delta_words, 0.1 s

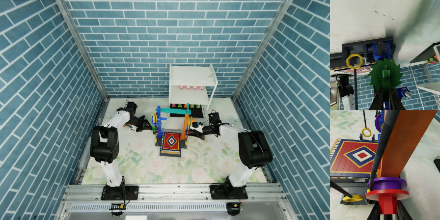R 173 808 461, -85 51 14, 10 -12 99, 24. L -93 782 481, 72 70 4, 8 -15 99, 11. Camera 892, 0 78 63, 100 0 0

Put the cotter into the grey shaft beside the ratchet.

R left 2 up 2 away 1 tipaway 1 tipleft 1 close 24 L down 3 tipaway 0 close 11
